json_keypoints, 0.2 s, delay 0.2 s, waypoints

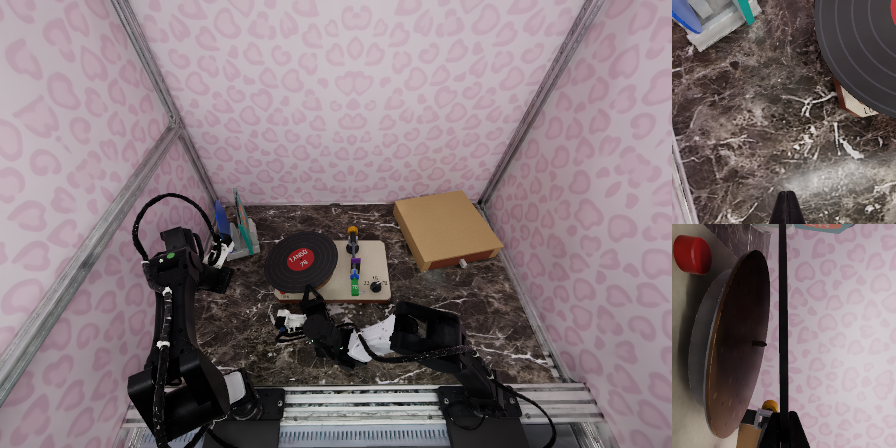R 278 146 122, 95 29 -12, 8 16 98, 4. L 273 374 192, 40 -11 -91, -26 -97 1, 0. Camera -115 61 888, 65 0 -76, -1 -100 -1
{"right": {"points": [163.6, 111.2, 136.9, 276.6, 144.0, 110.5, 278.5, 147.9, 134.1]}, "left": {"points": [225.3, 387.1, 301.3, 270.9, 364.1, 192.2, 276.0, 383.4, 192.1]}}

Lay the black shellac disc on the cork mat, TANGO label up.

{"right": {"points": [162.9, 111.2, 130.1, 279.1, 140.2, 117.7, 279.5, 140.1, 137.7]}, "left": {"points": [224.9, 387.0, 301.4, 270.3, 364.2, 192.3, 275.5, 383.5, 192.2]}}
